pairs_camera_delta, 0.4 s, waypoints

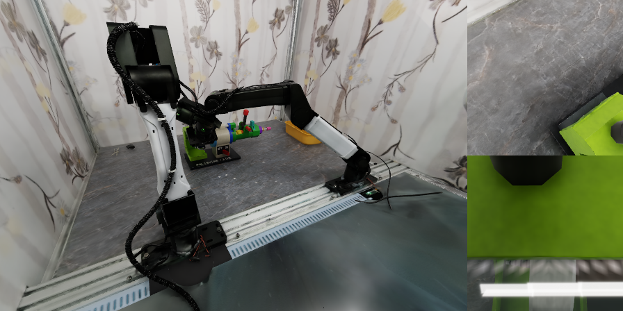R -139 -51 756, -30 31 90, 91 -20 37, 37. L -266 -200 720, 19 29 94, 98 4 -21, 35. Camera 430, 0 -88 -48

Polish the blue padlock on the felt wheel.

R: position x=+1 y=+4 z=+2 rotation rx=+0.2 ry=+0.2 rz=-0.3 grip=-37 | L: position x=+0 y=+0 z=+0 grip=+1
